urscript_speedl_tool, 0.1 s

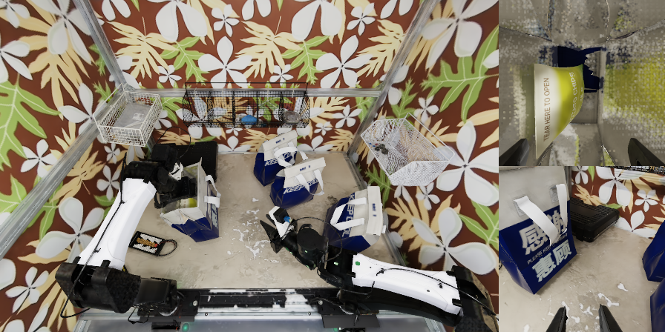R 53 611 296, -66 23 72, 74 -1 68, 28. L -231 602 391, 14 94 32, 97 -20 15, 80. Camera 839, 0 75 66, 100 1 0

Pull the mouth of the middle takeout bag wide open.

speedl(in_tool([0.000, 0.000, 0.000, 0.00, 0.00, 0.00]), a=5) # right
rq_move(181) # right
speedl(in_tool([-0.006, -0.106, -0.031, -0.68, 0.13, -0.15]), a=5) # left
rq_move(4) # left
